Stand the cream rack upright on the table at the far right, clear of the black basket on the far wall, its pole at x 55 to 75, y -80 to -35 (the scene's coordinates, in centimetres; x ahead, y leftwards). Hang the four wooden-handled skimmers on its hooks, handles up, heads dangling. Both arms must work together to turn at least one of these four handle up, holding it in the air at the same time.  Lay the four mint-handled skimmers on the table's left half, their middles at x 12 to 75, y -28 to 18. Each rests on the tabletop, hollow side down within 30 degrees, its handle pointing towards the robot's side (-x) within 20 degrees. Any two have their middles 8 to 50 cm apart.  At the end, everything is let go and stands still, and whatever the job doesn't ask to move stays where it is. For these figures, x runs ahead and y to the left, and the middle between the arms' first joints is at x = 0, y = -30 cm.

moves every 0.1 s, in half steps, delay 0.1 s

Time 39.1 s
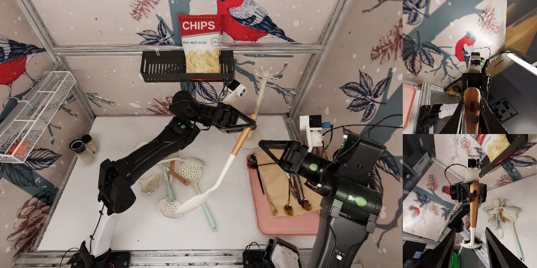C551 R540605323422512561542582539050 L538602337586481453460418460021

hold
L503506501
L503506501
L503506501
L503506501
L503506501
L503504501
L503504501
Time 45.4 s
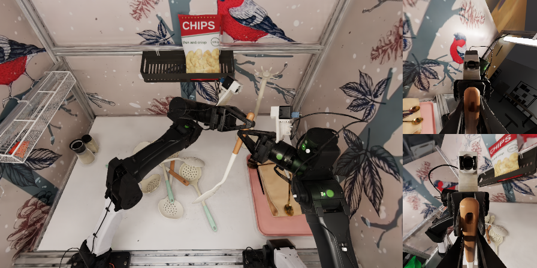C551 R529609338424506565558553562020 L536602337582477447444448436021

R508504507544502468490 L496502487547502468490
R508502507544502468490 L498504486547502468490
R506500504531502476490 L498504487533500477490
R505500502520502486490 L501504488522502485490
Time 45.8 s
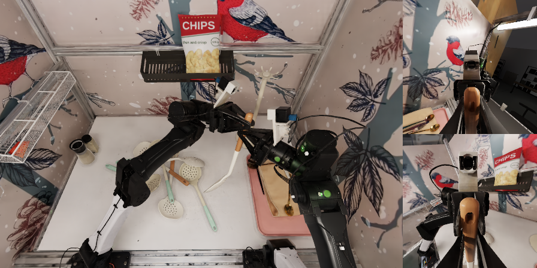C551 R529610339425503566564527571020 L536601337578477442438474426021

R504500500510502493490 L502504490512502492490
R504500500505502496490 L502504490507502497490
R504500498 L503504492
R504500498 L505504491
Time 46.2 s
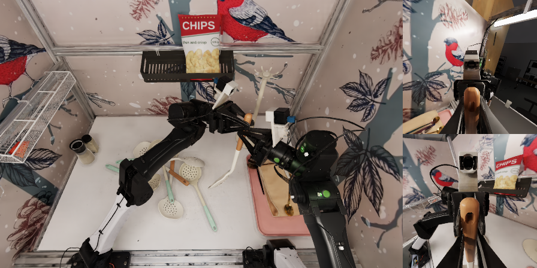C551 R529610339425503566565522573020 L535602337577477441437479425021

R504498498 L505504491
R504498498 L503504492
R504498498 L504504494
L504502494
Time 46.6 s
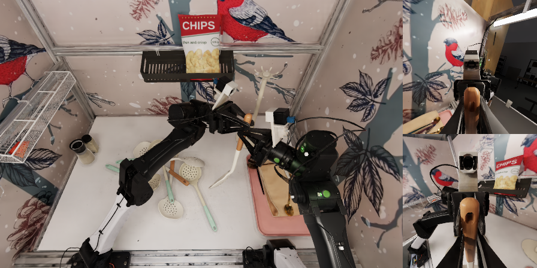C551 R529610339425503566565522573020 L535602336577476441437479425021

L504502494
L502502495
L503502496
L501502497
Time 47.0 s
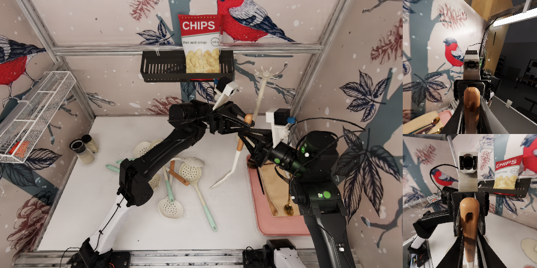C551 R530610339425503566565522572020 L536602336577476441437479425021

L501502497
L501500497503500501526
L501500497503500501526
R500496500 L501500497500500500521
R499494498 L496492506
R498492496 L495492509494498501500
